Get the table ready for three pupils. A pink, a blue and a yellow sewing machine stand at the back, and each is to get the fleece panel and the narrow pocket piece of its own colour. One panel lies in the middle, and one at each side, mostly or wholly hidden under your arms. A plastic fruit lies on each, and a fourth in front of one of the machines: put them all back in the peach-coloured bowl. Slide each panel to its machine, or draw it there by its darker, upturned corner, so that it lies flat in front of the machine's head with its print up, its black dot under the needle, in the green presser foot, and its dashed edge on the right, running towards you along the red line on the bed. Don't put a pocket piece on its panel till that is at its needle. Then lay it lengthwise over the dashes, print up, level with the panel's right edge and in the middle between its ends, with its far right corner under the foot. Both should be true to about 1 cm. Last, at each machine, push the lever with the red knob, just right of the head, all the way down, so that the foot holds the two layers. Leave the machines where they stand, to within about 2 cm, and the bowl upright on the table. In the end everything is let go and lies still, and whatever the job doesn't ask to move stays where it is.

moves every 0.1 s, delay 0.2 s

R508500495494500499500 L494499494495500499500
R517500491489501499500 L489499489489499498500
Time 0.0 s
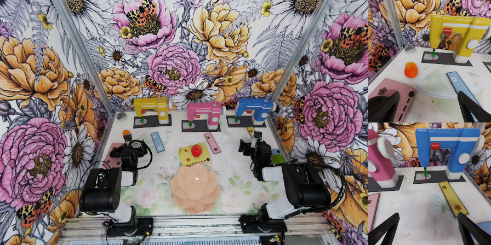C551 R594709387506533594600498495094 L429705385484528595598497518094

R525497486483501498500 L483496483484499497500
R530495485480500497500 L480493481481499496500
R529501481475498497500 L480497479477500495500
R528510476471497498500 L481504475473501495500
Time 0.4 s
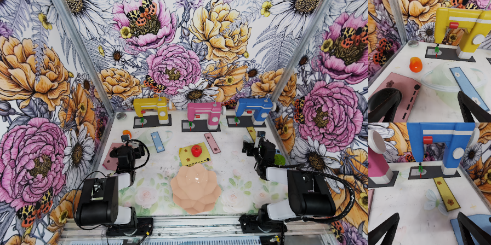C551 R602706385510542590600495491094 L423703381482538591598497521094

R526515472469497499500 L483509471470502495500
R525515470469497499500 L484510469470502494500
R524512469470496499500 L485508468471502494500
R524510469470496499500 L486505467472502494500
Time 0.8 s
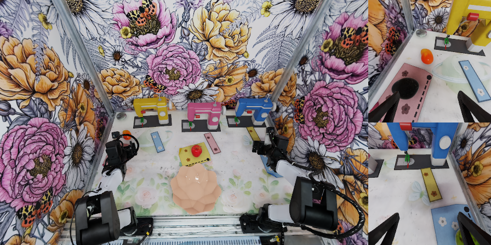C551 R613706380513563577599490491094 L415703375481559578597497525094

R525511469470496500500 L486503467472502495500
R523514469470497501500 L487503468473502495500
R513513473476497501500 L493507474478503495500
R510511475478497501500 L495507475480502495500
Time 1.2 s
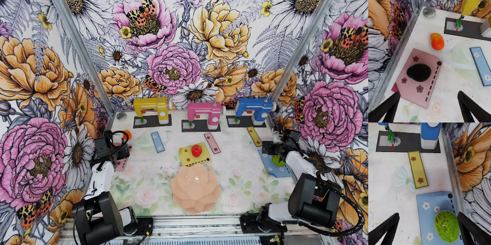C551 R624706374515579559599486494094 L407702368483577562596499528094

R511509476480497501500 L496505477482502496500
R515507479482499500500 L493500481485502497500
R514505481484499500500 L493498484488501498500
R509505483486499500500 L494499485489501498500
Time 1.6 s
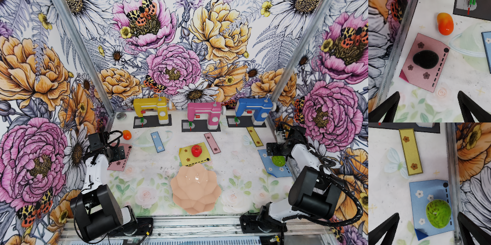C551 R629707370515588546599485498094 L405704362486587547596500528094

R508505485488499500500 L496499487490501498500
R508504486489499500500 L495498489491501499500
R508504486489500501500 L494497489491500499500
R508503487489500501500 L494497489492500499500
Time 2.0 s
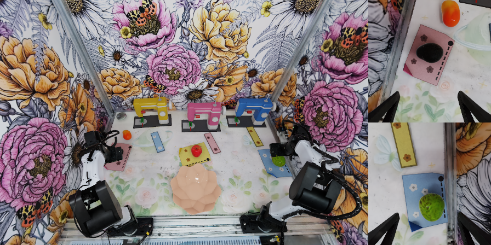C551 R631708367515592537599484500094 L403705359488591540596500527094

R507503488490500501500 L494497490492500499500
R504503489492499501500 L496498491494500500500
R502503490494499501500 L498497494495500500500
R501503492495500501500 L499497495497500500500
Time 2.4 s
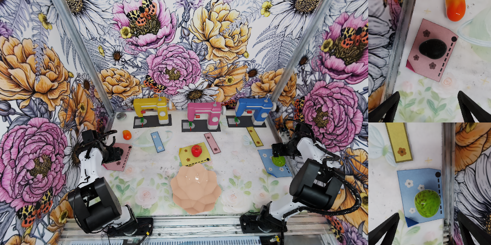C551 R634708366516594532599483500094 L402705358489593535596501528094

R500502493496500501500 L498497496
R500502494496500501500 L498497497
R500502494496500501500 L498497497
R501502495497500501500 L498497498
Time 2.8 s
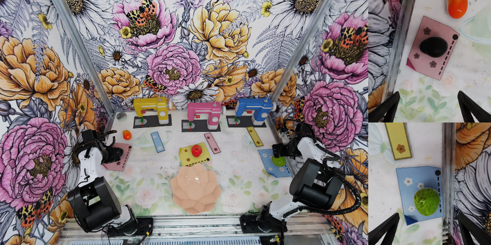C551 R634708365515594530599484501094 L402705357489594533596501528094

R501502496 L499498498
R500501498
hold
hold
